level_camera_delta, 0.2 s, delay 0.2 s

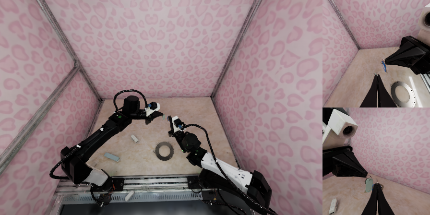R 45 566 381, -43 -14 89, 90 -11 42, 2. L -12 560 408, 92 32 22, 16 20 -97, 1. Camera 888, -1 77 63, 100 1 0

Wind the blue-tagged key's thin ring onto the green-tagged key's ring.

R478504495500508501498 L500499499500500500499
